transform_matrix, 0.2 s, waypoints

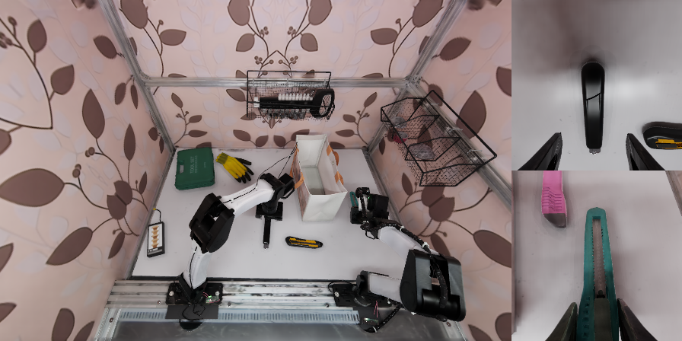R 309 -362 54, 63 -12 -77, -10 -99 7, 34. L 271 29 73, 0 1 -100, -11 -99 -1, 60. Camera -127 76 891, 62 1 -78, 1 -100 -1
right matrix: 0.769 -0.101 0.632 0.309 -0.033 -0.992 -0.118 -0.362 0.639 0.070 -0.766 0.054; gripper: 0.034
left matrix: 0.994 -0.112 -0.002 0.271 -0.112 -0.994 0.006 0.029 -0.003 -0.005 -1.000 0.073; gripper: 0.060

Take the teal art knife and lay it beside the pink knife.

right matrix: 0.717 -0.060 0.695 0.359 -0.015 -0.997 -0.071 -0.366 0.697 0.040 -0.716 0.067; gripper: 0.000
left matrix: 0.994 -0.107 -0.007 0.270 -0.107 -0.994 0.010 0.029 -0.008 -0.009 -1.000 0.072; gripper: 0.061
